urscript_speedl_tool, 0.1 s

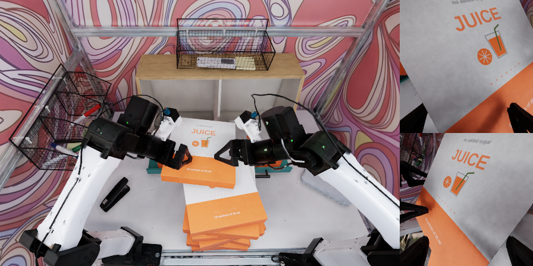R 84 532 346, -73 63 26, 67 63 39, 92. L -72 539 359, 52 80 31, 79 -31 -53, 93. Camera 870, 0 78 63, 100 0 0

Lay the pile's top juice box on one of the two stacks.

speedl(in_tool([0.097, 0.030, 0.079, 0.05, 0.05, -0.06]), a=5) # right
rq_move(9) # right
speedl(in_tool([0.063, -0.115, -0.009, 0.04, 0.10, -0.07]), a=5) # left
rq_move(9) # left
